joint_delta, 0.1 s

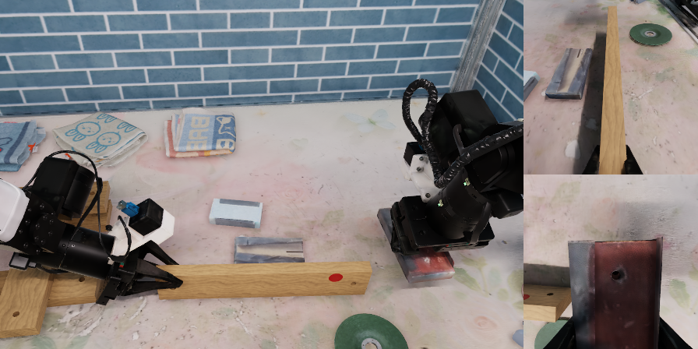R joints 16 73 46 -43 2 8, 264 -238 94, 34 6 -94, 13 -99 -2, 62. L joints -13 98 33 0 58 61, 244 100 49, 3 -88 -47, -100 -2 -1, 18. Camera -124 1 561, 75 -4 -66, -3 -100 3

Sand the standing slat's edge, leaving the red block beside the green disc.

R610502534449555643460 L498500502487489504482
